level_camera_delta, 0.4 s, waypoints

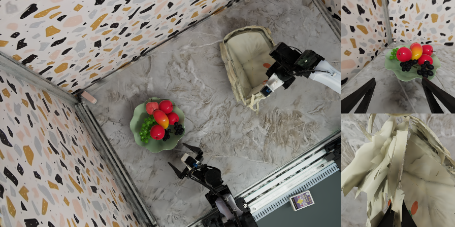R 406 1311 298, -26 96 -12, -70 -10 71, 4. L 34 1324 3, -78 22 59, 61 5 79, 92. Camera 1430, 0 99 13, 100 0 0

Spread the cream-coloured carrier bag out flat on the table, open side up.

R493470503501504510496
